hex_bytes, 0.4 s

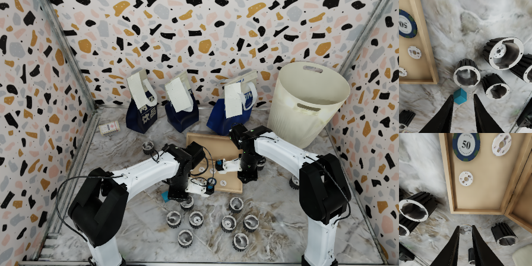R 185 807 431, 2 100 -4, 11 3 99, 23. L -53 799 358, 0 100 0, -8 0 -100, 35. Camera 868, 1 78 63, 100 -2 0

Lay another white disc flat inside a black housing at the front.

79C5757F37E2828801DC972E58582480B8117F49F4
